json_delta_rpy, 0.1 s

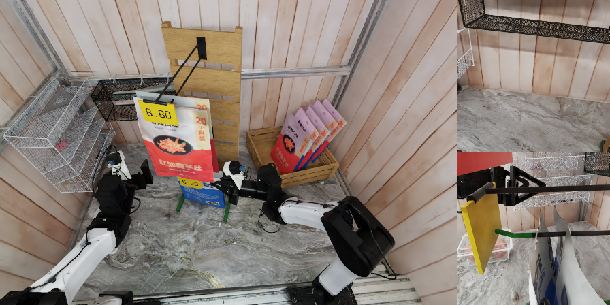R 322 14 235, 31 95 -3, 95 -31 -3, 3. L 402 291 257, 99 6 -15, 8 -99 10, 93. Camera -94 -9 858, 66 -4 -75, -8 -100 -1

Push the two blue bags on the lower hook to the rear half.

{"right": {"position": {"x": 6.1, "y": -3.0, "z": 0.6}, "grip": 0.01}}
